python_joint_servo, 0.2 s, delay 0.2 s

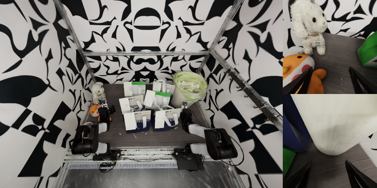R joints 5 77 18 31 18 1, 345 -326 93, 86 -22 -46, -19 -97 12, 81. L joints 5 82 19 45 -9 -6, 373 354 109, 92 20 -34, 23 -97 5, 90. Camera -118 61 893, 63 -2 -78, -1 -100 1
right.servo_j([0.080, 1.340, 0.306, 0.540, 0.308, 0.019])
right.gripper.move(0.081)
left.servo_j([0.080, 1.439, 0.336, 0.789, -0.157, -0.097])
left.gripper.move(0.090)

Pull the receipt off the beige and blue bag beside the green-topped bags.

right.servo_j([-0.147, 0.751, 0.424, -0.158, 0.042, -0.058])
right.gripper.move(0.043)
left.servo_j([0.343, 1.224, 0.347, 0.437, 0.631, 0.052])
left.gripper.move(0.060)
